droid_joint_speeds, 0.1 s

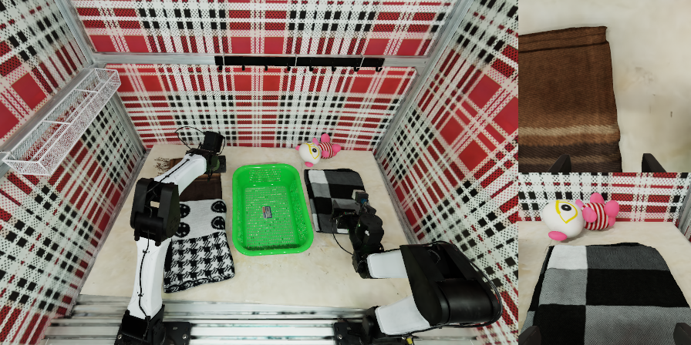R joints 3 89 15 60 7 0, 378 -306 114, 97 -8 -25, -7 -100 3, 87. L joints -14 134 111 -32 -11 -15, 583 194 82, 60 5 -80, 8 -100 -1, 47. Camera -67 20 807, 65 -1 -76, 0 -100 1

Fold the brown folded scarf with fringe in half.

[0.00, 0.00, 0.00, 0.00, 0.00, 0.00, 0.00, 0.00, 0.02, 0.03, -0.01, 0.00, 0.00, 0.47]
